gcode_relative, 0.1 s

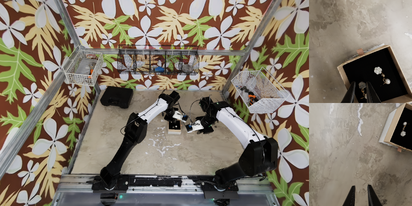R 257 -205 152, -1 18 -98, 96 27 4, 21. L 372 -82 82, -8 -39 -92, -88 46 -12, 20. Camera -116 60 885, 63 0 -78, 1 -100 0

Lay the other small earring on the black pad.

T1 G91 G1 X0.0 Y0.0 Z0.0 A0.0 B0.0 C0.0 S19.8
T2 G91 G1 X-2.9 Y2.9 Z6.0 A-0.2 B0.0 C0.0 S20.1
